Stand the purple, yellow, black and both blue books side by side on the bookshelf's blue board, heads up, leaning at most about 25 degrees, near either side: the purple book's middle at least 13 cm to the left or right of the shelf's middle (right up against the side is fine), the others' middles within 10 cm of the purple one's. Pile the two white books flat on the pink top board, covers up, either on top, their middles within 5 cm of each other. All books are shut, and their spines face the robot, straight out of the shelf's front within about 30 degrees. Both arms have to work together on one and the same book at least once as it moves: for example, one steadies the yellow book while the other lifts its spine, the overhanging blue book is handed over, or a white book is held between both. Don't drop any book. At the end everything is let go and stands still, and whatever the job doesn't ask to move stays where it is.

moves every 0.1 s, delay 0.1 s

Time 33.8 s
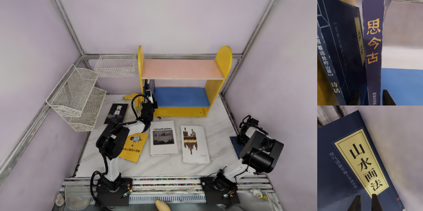C551 R656717336552586497581450470010 L487666408501499600600493499022

R511500501491475490492 L499499452495499503500
R508505500494483493500 L500513444489499507500
R505509502498489496500 L482530438478499509500
R502515502499494498500 L463544437469498510500
R498520499499497501500 L446543440467497507500
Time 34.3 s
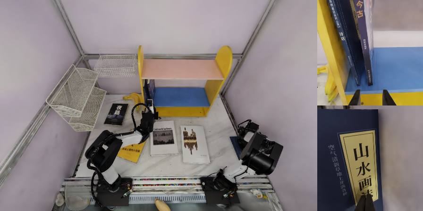C551 R660720335560580502580440499000 L488672387505511599600499495022

R494522496498498503500 L439540444467497504500
R487519487494500506500 L440542444465498502500
R481516481491501509500 L444545442463500501500
R473499478490502509500 L447546436461502499500
R465485475490503508500 L448547431460503498500
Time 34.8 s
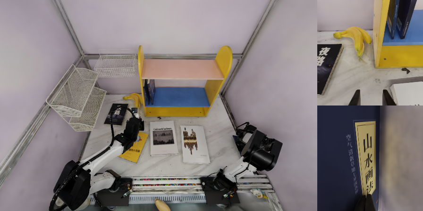C551 R659726332558582498582442503000 L466679368502543590600499499022

R460462481494504498523 L450544428460504496500
R458444490499503489523 L453541427461506494500
R455445501505503479537 L456535431464507494500
R454455504509503473522 L461526435467509493500
R455484501506503476512 L466515446473510494500
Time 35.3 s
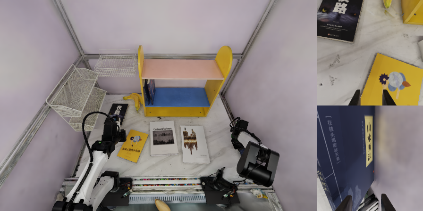C551 R645709333567574498574433505037 L441691346502574567599492506022

R461505496504503479500 L467507455479510494500
R479508492503505486500 L470503470486509497500
R492504491503505492500 L471499482492508500500
R500496493504505496500 L487497490496508500500
R501496494503503497500 L498495493499508500500
